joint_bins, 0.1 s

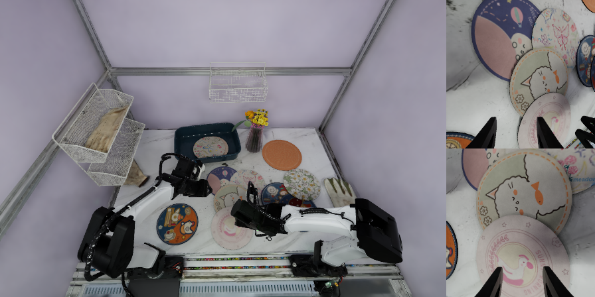R joints 67 83 46 -27 18 72, 168 -25 77, 43 26 -86, -6 -95 -32, 42. L joints -23 79 47 -29 20 -18, 273 124 105, 28 -50 -82, -23 -86 45, 39. Camera -131 58 877, 64 -1 -77, -2 -100 0

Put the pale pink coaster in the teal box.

133 125 125 125 131 138 114 119 121 121 128 123 126 105
